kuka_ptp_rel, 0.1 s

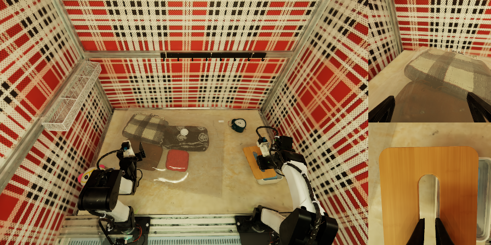R joints -17 66 53 -54 -10 -23, 255 -350 138, 39 6 -92, 14 -99 0, 13. L joints -1 91 11 74 -12 -4, 364 331 124, 98 17 -11, 18 -98 6, 92. Camera -107 53 912, 63 -2 -78, -1 -100 1

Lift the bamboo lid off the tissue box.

R: PTP_REL {A1 2.76, A2 -1.11, A3 -0.76, A4 -0.03, A5 1.06, A6 2.28}
R: GRIP(23.6)
